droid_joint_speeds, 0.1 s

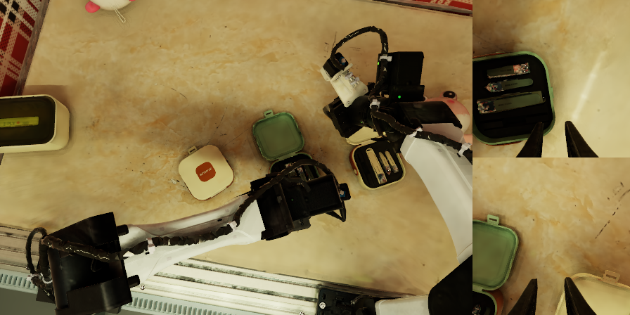R joints 12 106 75 -34 -16 -31, 418 -175 89, 34 35 -87, 70 -71 -1, 27. L joints -65 120 89 -39 1 2, 201 -122 51, 12 -30 -95, -93 -38 0, 21. Camera 153 -4 750, 18 3 -98, 16 -99 0

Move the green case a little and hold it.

[0.00, 0.00, 0.00, 0.00, 0.01, 0.00, 0.71, 0.00, 0.04, -0.07, 0.09, 0.00, 0.00, 0.75]
